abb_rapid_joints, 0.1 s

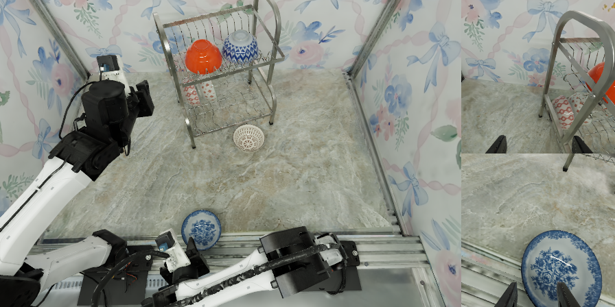R joints 108 123 96 -74 55 87, 17 94 114, 81 13 -57, 32 -92 24, 34. L joints -27 63 64 -17 -28 -15, 357 206 349, 96 1 -27, 5 -99 12, 53. Camera -105 -19 836, 48 -2 -88, -2 -100 1
T_ROB_R: MoveAbsJ [108.3,123.1,96.2,-74.0,54.7,86.8], vmax, fine, tool0;
T_ROB_R: g_MoveTo 34.3;
T_ROB_L: MoveAbsJ [-27.1,63.3,63.7,-17.4,-27.9,-15.1], vmax, fine, tool0;
T_ROB_L: g_MoveTo 53.3;

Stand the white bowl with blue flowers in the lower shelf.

T_ROB_R: MoveAbsJ [103.9,123.6,92.5,-63.9,55.1,79.5], vmax, fine, tool0;
T_ROB_L: g_MoveTo 53.7;
